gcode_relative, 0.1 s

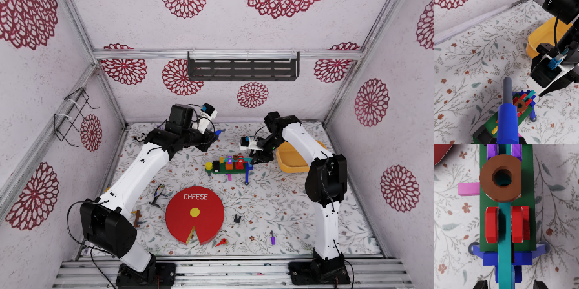R 416 -102 126, -2 51 -86, 100 0 -3, 33. L 389 67 301, 52 -64 -57, -69 -71 17, 9. Camera -129 61 885, 64 -1 -77, -1 -100 0

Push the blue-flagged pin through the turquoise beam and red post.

T1 G91 G1 X-0.1 Y-0.1 Z-1.0 A0.0 B0.0 C0.0 S32.6
T2 G91 G1 X0.0 Y0.0 Z0.0 A0.0 B0.0 C0.0 S0.0
